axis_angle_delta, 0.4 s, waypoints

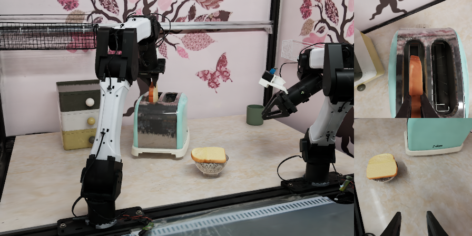R 180 -242 168, 41 67 -62, 85 -53 -1, 37. L 440 50 235, 48 -24 -84, -45 -90 0, 10. Camera -784 407 488, 90 -33 -28, -34 -94 0

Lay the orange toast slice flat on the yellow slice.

right position: 0.0 0.0 0.0; gripper: 3.8
left position: -5.6 1.0 10.3; rotation: -0.79 -0.62 0.05 10.6; gripper: 0.0
